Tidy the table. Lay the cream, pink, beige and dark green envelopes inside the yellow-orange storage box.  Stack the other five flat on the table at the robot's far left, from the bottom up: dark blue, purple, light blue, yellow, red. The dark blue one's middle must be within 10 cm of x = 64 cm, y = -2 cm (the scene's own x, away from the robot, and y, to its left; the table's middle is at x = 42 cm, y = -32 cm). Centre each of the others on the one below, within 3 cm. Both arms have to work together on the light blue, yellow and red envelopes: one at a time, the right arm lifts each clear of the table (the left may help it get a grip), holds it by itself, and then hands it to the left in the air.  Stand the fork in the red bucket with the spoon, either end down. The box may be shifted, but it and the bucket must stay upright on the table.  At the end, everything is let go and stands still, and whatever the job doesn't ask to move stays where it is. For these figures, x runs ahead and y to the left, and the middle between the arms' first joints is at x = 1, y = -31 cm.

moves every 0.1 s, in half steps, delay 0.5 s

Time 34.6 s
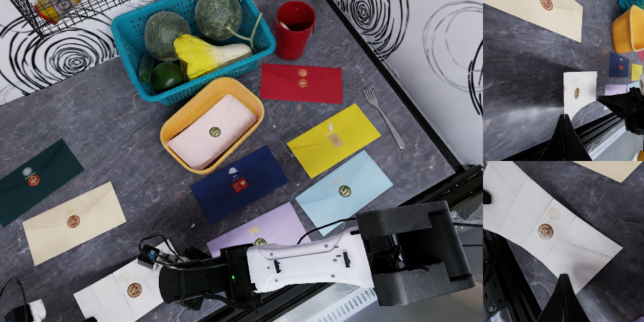C573 R463675238438578489527534590000 L429662220520579558575450544003

R656476580520492465500 L532374594534476441498
R658476580519492463500 L525394593529480453498
R649482573517492464500 L518428594521484462498
R640486564515490465500 L512454595515484472498
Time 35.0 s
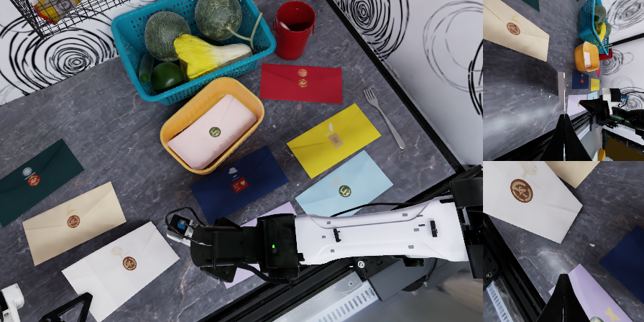C573 R478667251443582495530526592000 L434644232529563572558429540003

R617494542513490468500 L508472600509484484498
R595498526510490472500 L503480605507484492498
R566502508505492479500 L502488607506484499498
R546504501503494485500 L503488609508484502498
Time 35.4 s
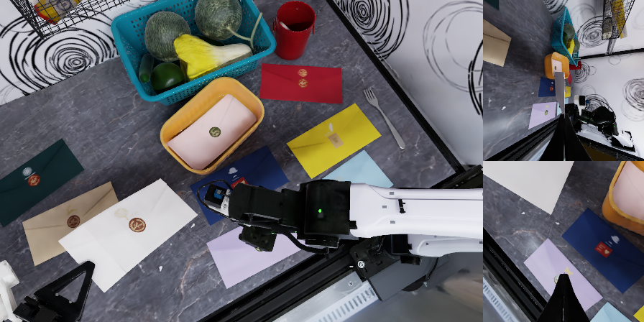C573 R500659268454589504532512594000 L443624246536540584532410529003

R532504497502496490500 L503476609512486505498
R525502496501498493500 L504462611517486507498
R523500497502500495500 L505462613517488507498
R521500498 L509468611515488508498
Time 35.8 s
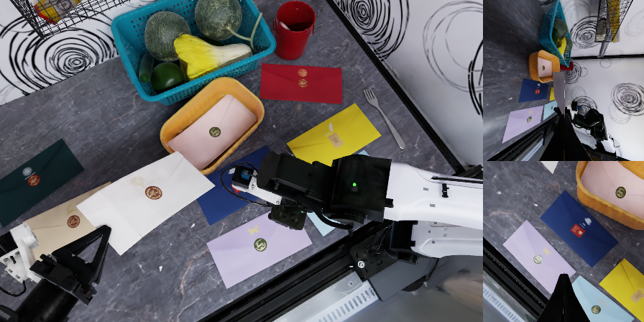C573 R513657276464593509531503595000 L449623260539536584523407530003

R519500497 L510472604514490506498
R512500498 L509472599514490506498
R506502499 L501472570514492504498
L496472543514492504498
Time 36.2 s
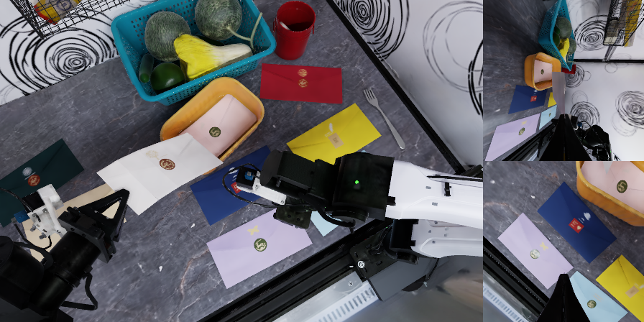C573 R516657276466594509529502596000 L453625275538540584522408534003

L492472523513494502498
L493474517513494502498
L494474514513496502498
L494474514513496502498
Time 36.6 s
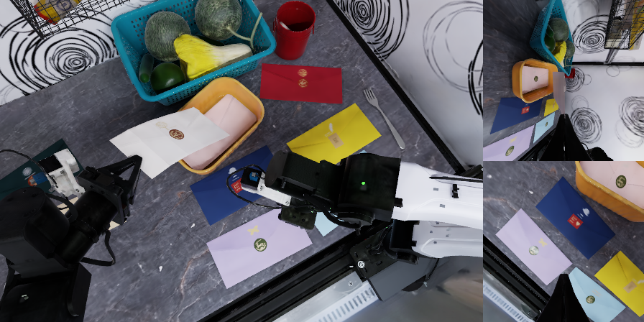C573 R518657276468594509529500596000 L456626289536540584523409534003

L496478514512498501498
L498484510507498501498
L501492506
hold
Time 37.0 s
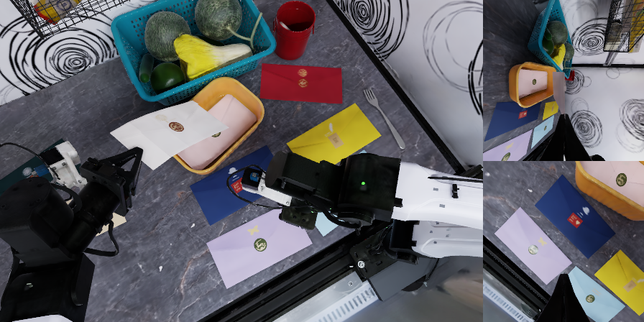C573 R519657276469594509529500596000 L456625292534540585523409533003

L500504500
L499506498
L499506498
L499506498
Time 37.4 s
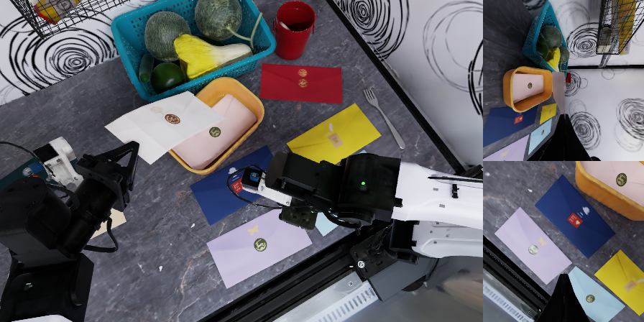C573 R519657276469594509529500596000 L455622293532536588523407529003

L499504498
L499504498
L499504498
L499504498
L500504500
L502504499
L502504499
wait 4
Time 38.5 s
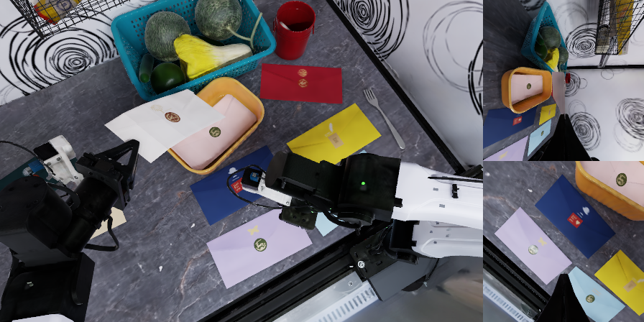C573 R519657276469594509529500596000 L456622294532535588523407529002

hold
hold
L510528511494502506498
L521556518488502511498
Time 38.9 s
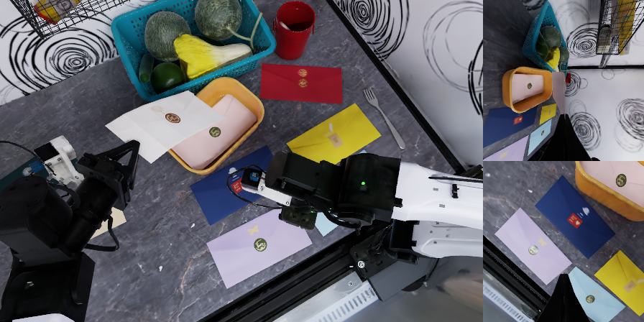C573 R518657276468594510529500596000 L456622294532536588523407529002

L536588533483500518498
L542604541482500521498
L539608543480498526498
L529602546480496531498
L516588539478496536498
L509584529474496541498
L504586520468496542498
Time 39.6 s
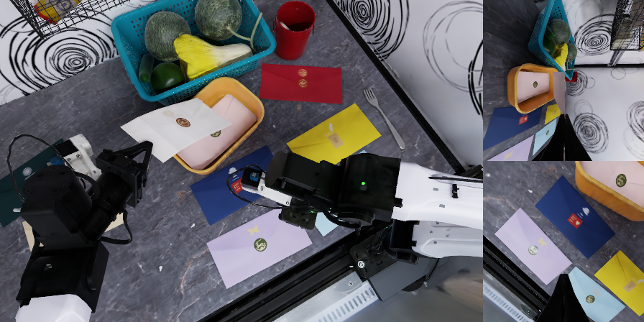C573 R518657276468594510529500596000 L460632297533544583527411537002

L505594513463498542498
L505590509467498536498
L505584504470498529498
L497554495464498535540
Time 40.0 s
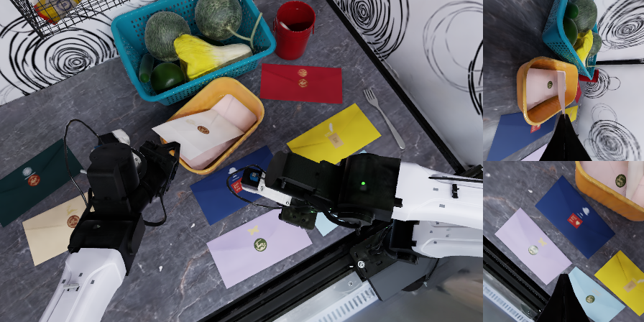C573 R518657276468594510529500596000 L468649303528559576539421548002

L490524489459498542540
L483504482455498547540
L475508466447498550540
L468532449439498552540
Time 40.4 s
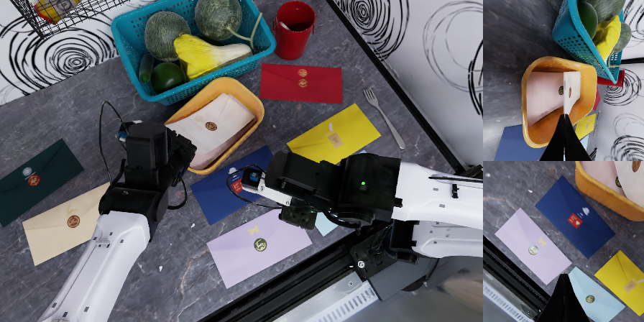C573 R518657276468594510529500596000 L471659308518571568550434556002

L463548438433498553527
L462552432433500553510
L462546432435500552500
L465548435449500541500
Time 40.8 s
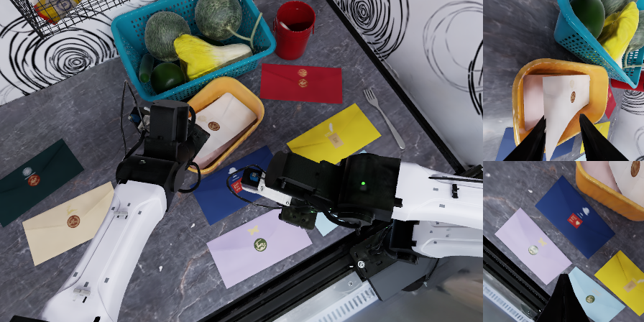C573 R518657276468594510529500596000 L474660313505582557559452565056

L468550440463500529500
L470568443473500521500
L476582459481500515500
L481590469486500512500
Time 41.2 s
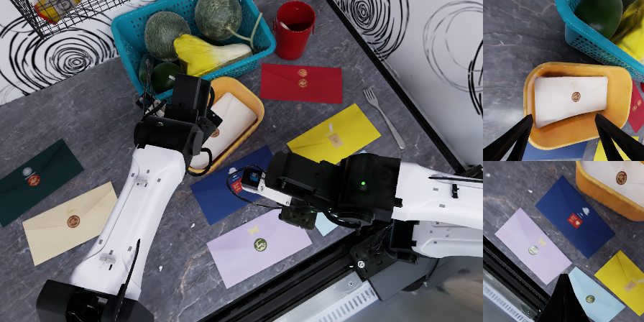C573 R518657276468594510529500596000 L473661313487592538566479572092

L486584482492500511500
L487566489494500510500
L487552489494500510500
L488530486493500508500
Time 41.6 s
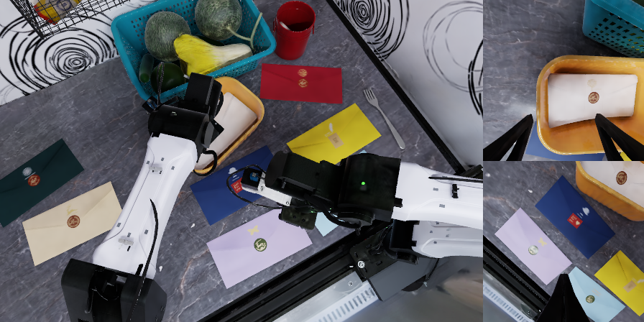C573 R518657276468594510529500596000 L471668308478594525567496574092

L486516482491500509500
L485482481491500509500
L484450479491500509500
L485416481491500509500
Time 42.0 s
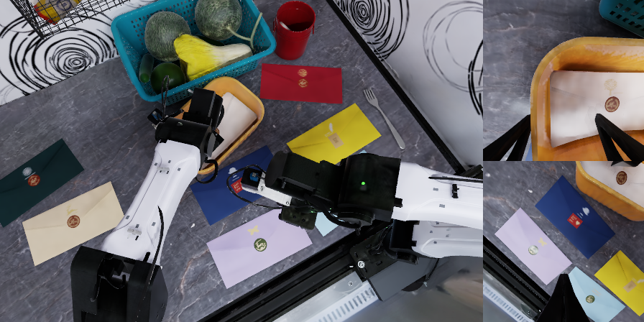C573 R518657276468594510529500596000 L470677307477595523567498574092

L483394477491500509500
L482422471489500510500
L479460461485500510500
L479494457483500511500
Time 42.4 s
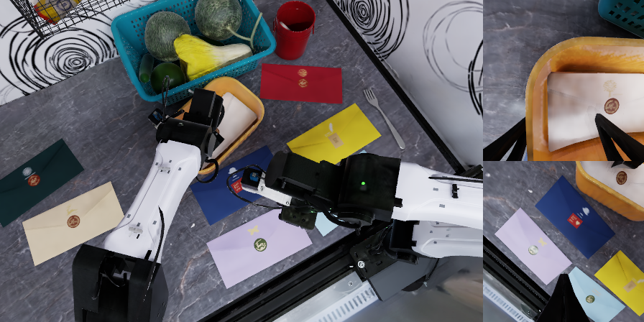C573 R518657276468594510529500596000 L470676308477594524567498574092

L483496464485500510500
L485494472491500509500
L485494476491500509500
L488494481495500507500
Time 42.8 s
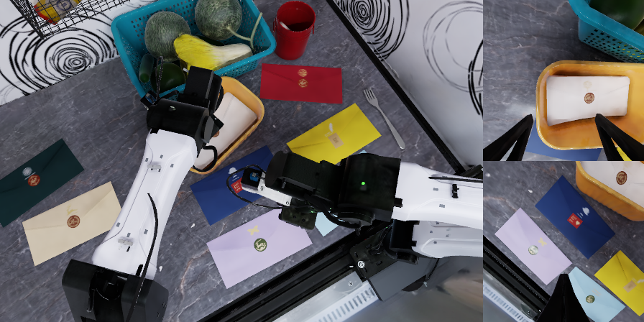C573 R518657276468594510529500596000 L471663310478594526567495574092

L491492487496502505500
L495492491
L497492495
L499494498
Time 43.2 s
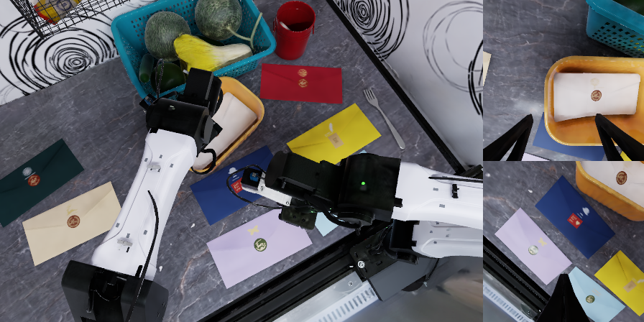C573 R518657276468594510529500596000 L470663307476595522567500574092

hold
hold
hold
hold
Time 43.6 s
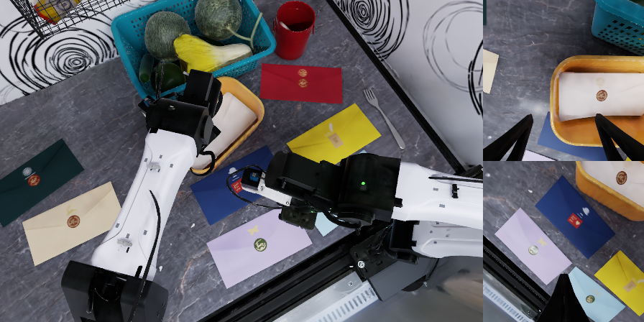C573 R518657276468594510529500596000 L469663306474594519567504574092

R478502498499498503500 L486490491499502498460
R458506497501498506500 L474478485498504496460
R415512497503496514500 L446454470500510491468
R377514495503494523500 L421436462500514487489
R340510497506494533500 L394438450499518480494
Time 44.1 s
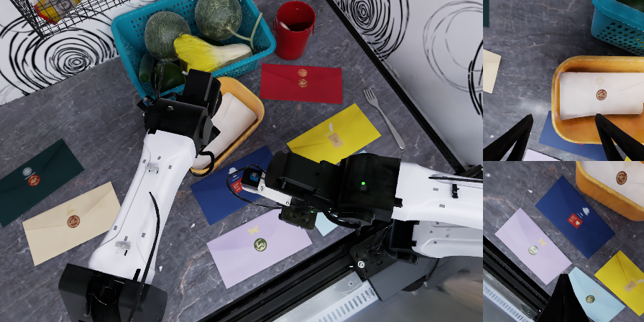C573 R518657276468594510529500596000 L468662305474594520568503574092

R316502498508496541500 L387448449499524478500
R302498498508496545500 L388482442496530475500
R299496500509496547500 L393506443495536473500
R298496503507496548500 L394532445497538472500
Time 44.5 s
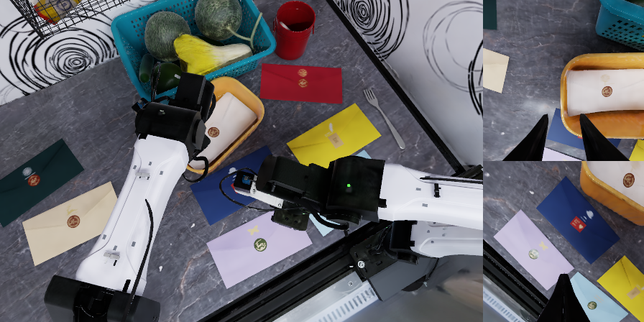C573 R513661275468594509527500596000 L464658301475595518570505571046

R299496500507496548500 L392546446498540471500
R300496497506496546500 L391552447501542472500
R302496494508494545500 L388552451505542470500
R305496495508494545500 L388550451507544471500
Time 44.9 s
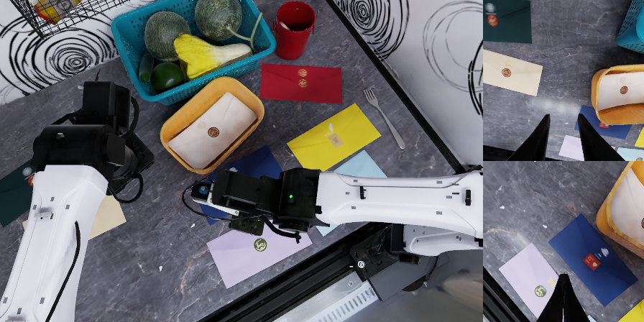C573 R490667274457590508522502598000 L442649289484597517574501567043

R309498495507494544500 L387554449506544472500
R311500494507494544500 L388568446503544471500
R313500493509492543500 L389578444499544469500
R329502489508492541500 L395570447499542469500
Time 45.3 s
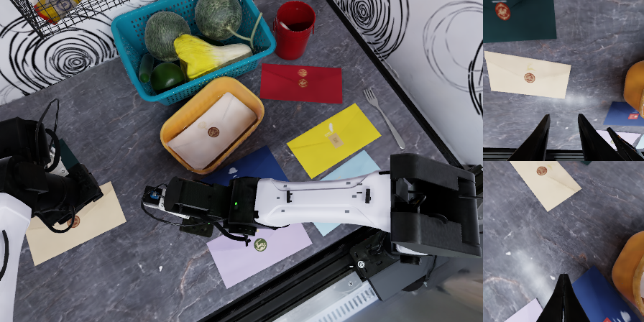C573 R462672273442581508517502598000 L421656275498599511582495558043

R344502488508492536500 L403558449503540471500
R381500488506492528500 L433544463503534476500
R409496490505494522500 L461536473503528476500
R450494490505494513500 L490524489503520480500
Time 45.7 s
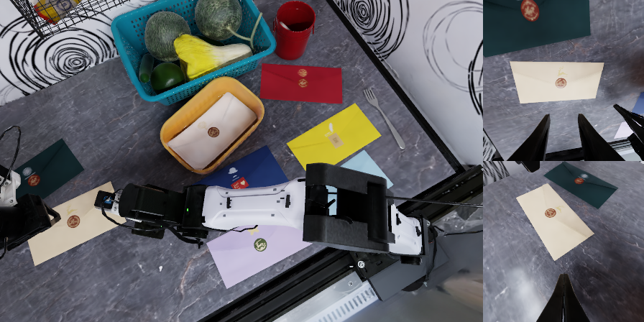C573 R434675273428569508514503599000 L399663263510599511588486545043

R473494492505496509500 L506520499504512482500
R488500490 L514516504503506485500
R490502489 L510518506503500485500
R490502489 L509518509504498486500
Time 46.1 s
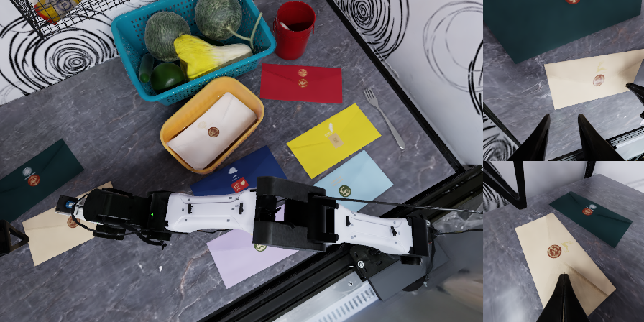C573 R411678272418556508511502599000 L380670254519598507592480533043

R490502489 L507518510504498486500
R491502491 L506516506503498489500
R493502495 L502510504502498492500
R493498499
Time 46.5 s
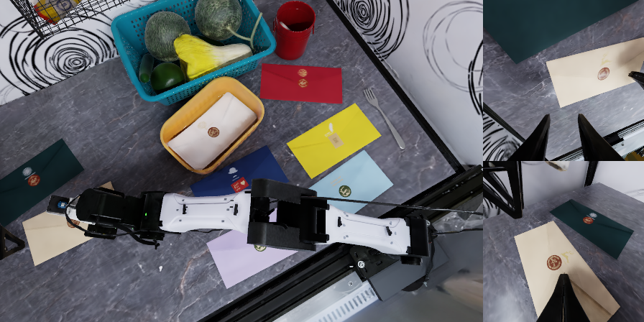C573 R407677273416553508510501599000 L379671252522597505594478525043

R495494503
R496492502
R498496501
hold
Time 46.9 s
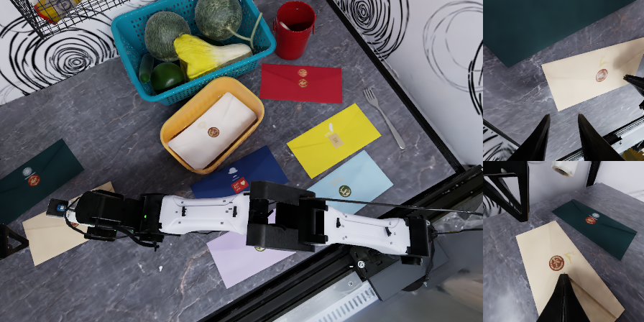C573 R407678271416553507509500600000 L380673253527596506593473525043

hold
hold
R488514502 L494518501
R472528503 L486536503498504501500
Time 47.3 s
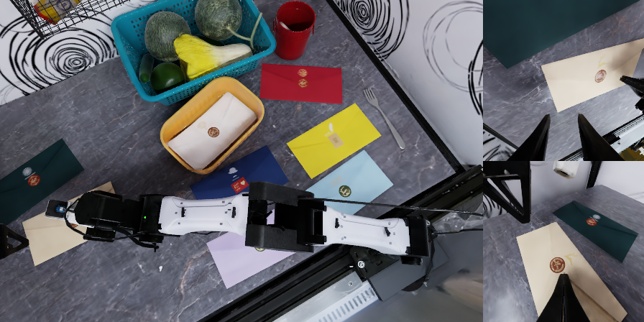C573 R406678271415552507509500600000 L380673253528596507592471526043

R477530503 L486546503
R496538502498500492500 L486550503
R512540501498500488500 L488540502
R509534500498500492500 L490536498
R507532501499500494500 L493538495
R507532501499500494500 L494540494496502502500
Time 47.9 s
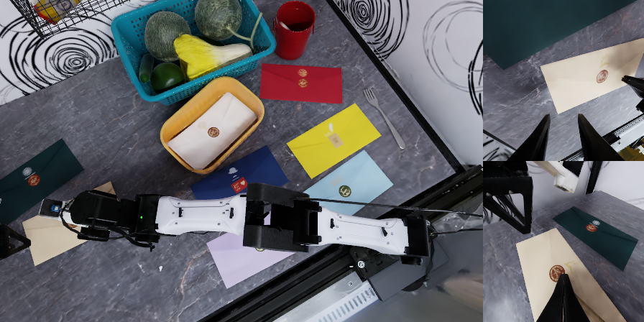C573 R403677271413549507509500600000 L380674253529595506592470525043

R520558499497500486500 L497532495
R531582499497500477500 L497524495
R544610497497500468500 L500520496
R557638497495500460500 L504520498
